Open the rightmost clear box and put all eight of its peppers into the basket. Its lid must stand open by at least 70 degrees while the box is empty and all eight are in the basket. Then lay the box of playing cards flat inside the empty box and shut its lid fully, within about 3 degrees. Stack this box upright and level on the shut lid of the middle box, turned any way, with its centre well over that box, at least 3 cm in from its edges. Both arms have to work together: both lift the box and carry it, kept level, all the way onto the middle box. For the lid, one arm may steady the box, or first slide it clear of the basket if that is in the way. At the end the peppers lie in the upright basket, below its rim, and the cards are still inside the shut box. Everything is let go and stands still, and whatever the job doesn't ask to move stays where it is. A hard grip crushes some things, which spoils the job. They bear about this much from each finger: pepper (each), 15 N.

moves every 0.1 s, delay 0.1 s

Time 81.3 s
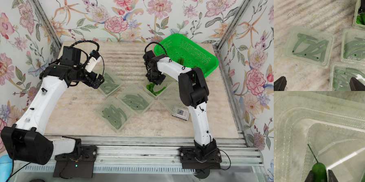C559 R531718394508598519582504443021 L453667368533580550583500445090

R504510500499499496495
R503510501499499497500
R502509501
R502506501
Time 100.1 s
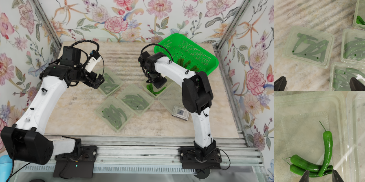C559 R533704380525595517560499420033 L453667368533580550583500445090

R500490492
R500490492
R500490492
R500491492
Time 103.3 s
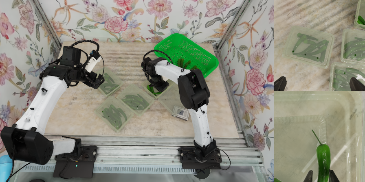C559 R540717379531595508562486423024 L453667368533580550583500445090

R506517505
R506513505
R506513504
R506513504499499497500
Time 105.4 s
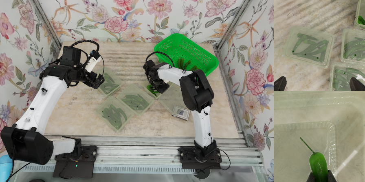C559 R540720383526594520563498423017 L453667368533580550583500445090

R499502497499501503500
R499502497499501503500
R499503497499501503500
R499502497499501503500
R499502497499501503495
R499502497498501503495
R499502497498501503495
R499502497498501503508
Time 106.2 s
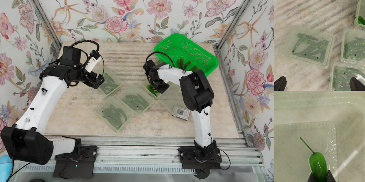C559 R540720383526594520563499423016 L453667368533580550583500445090

R499502498499501503500
R498502498499501503500
R499502497498501503500
R499502497498501503500
R498493498498501503500
R497484500499501503500
R496476501499501503500
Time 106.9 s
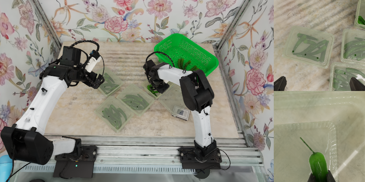C559 R540720383526594520563499423015 L453667368533580550583500445090

R494467501
R491471500
R492477498
R494484495
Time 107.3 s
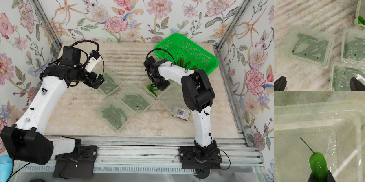C559 R541716384526595519562499422015 L453667368533580550583500445090

R493485496
R492485498500499503500
R492484498501499503500
R492486499501499503500
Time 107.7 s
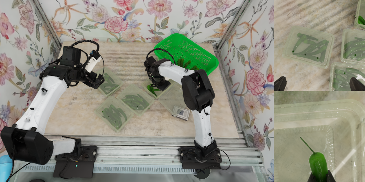C559 R541715384527595518562497422015 L453667368533580550583500445090

R494488499501500503500
R495489500502500503500
R496490501502500502500
R497493501
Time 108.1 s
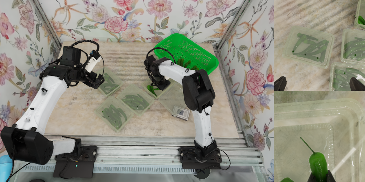C559 R540713383524595518563499422015 L453667368533580550583500445090

R498498500
hold
hold
hold
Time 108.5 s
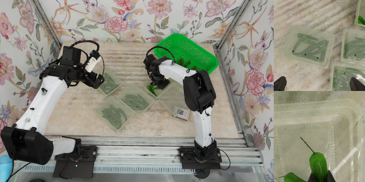C559 R539712383524595519563500422015 L453667368533580550583500445090

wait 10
R503490505501495500500
R505478509501491500500
R507466515502486500500
R508455520504483500500
R510451523504482500500
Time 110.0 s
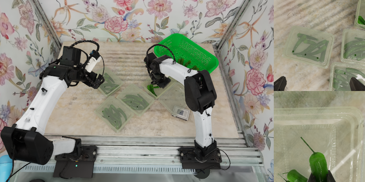C559 R539708386523595521568500427015 L453667368533580550583500445090

R511453522503480499500
R512458522502480498500
R513461522501479498500
R514462524501479498500
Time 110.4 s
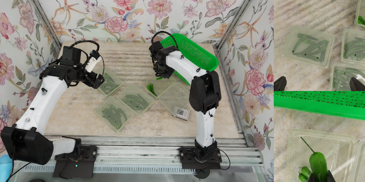C559 R542694393519594529579503439015 L453667368533580550583500445090

R514464526501479499500
R514470528501478498500
R514479530500478498500
R514490532498478497500
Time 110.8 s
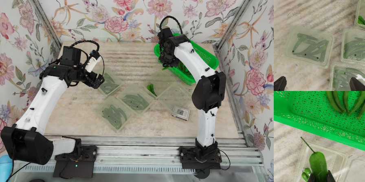C559 R547680402513592537588506453015 L453667368533580550583500445090

R514497534497478497500
R515503536497478497500
R515505537498477498500
R515512537501477498500
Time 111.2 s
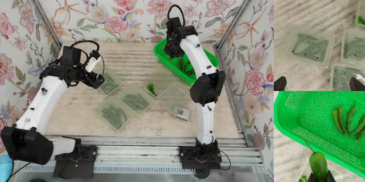C559 R552675414508591541595505469015 L453667368533580550583500445090

R514518537504477498500
R512525536504477498500
R509529542505477499500
R507535542505478500500
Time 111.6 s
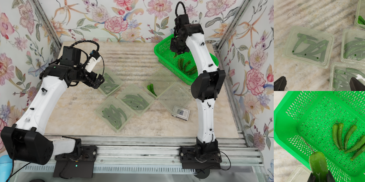C559 R559678422503590544599503487015 L453667368533580550583500445090

R507539541505478500500
R505539535506478500500
R504540533507477500500
R502545528504477500500
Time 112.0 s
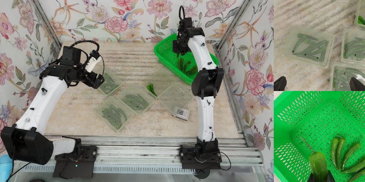C559 R563688431496589545600502504015 L453667368533580550583500445090

R500547527501477500500
R499548523502478500500
R498543518503480501500
R498533511503483501500
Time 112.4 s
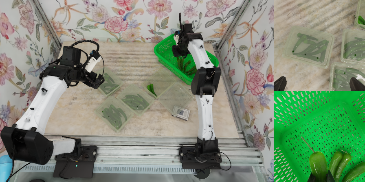C559 R564704436489591541597501525015 L453667368533580550583500445090

R498524514506486502500
R498523514506488502500
R498526510504489502500
R499519510504491502500
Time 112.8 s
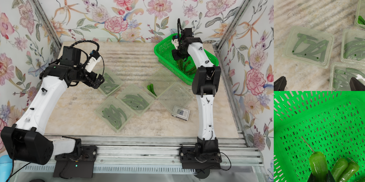C559 R564709437485590541594500534015 L453667368533580550583500445090

R499517510504492502500
R499518509503493502500
R499522507502493502500
R499524506502493502500
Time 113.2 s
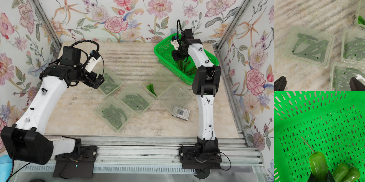C559 R564710438483589543592499539015 L453667368533580550583500445090

R500525505501494502500
R500523505501494502500
R500518506502495503500
R500516506502496503500
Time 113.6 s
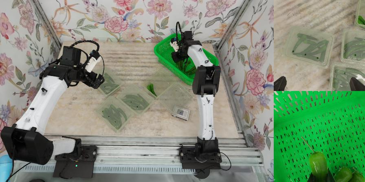C559 R564713438482589543591499542015 L453667368533580550583500445090

R500515505501497503500
R500512505501497502500
R500511505501497502500
R500512505501497502500
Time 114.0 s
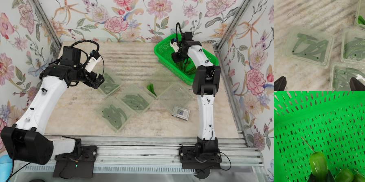C559 R564714438481588543590499543015 L453667368533580550583500445090

R500510505501498502500
R500506504
R499500503
R498497502
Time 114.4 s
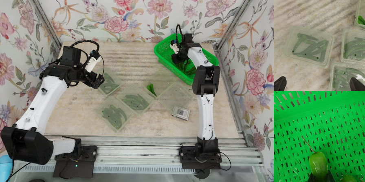C559 R564718439478588542590501544015 L453667368533580550583500445090

R499497501
R499498500
R500498499
hold
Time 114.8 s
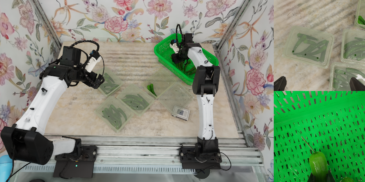C559 R564718439478588543589501545015 L453667368533580550583500445090

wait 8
R500498500
R500498500
R500497500
R500497500500500500517
R500498500500500500517
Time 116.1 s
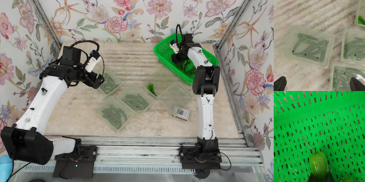C559 R564718439478588543589501545019 L453667368533580550583500445090

R500498500500500500510
R500498501
R500497501
R500497501
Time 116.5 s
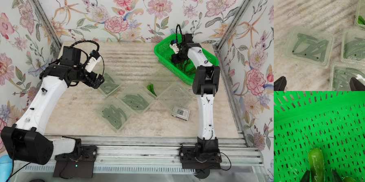C559 R564718439478588542589501545031 L453667368533580550583500445090

R499490503502500500500
R499483504504500500500
R500470506506500500500
R500458507509500500500
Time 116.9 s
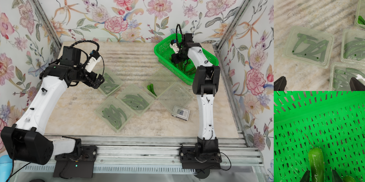C559 R564717439478588543589501545031 L453667368533580550583500445090

R497450502506501500500
R495448496502501499500
R493452490500502498500
R489458482499503498500
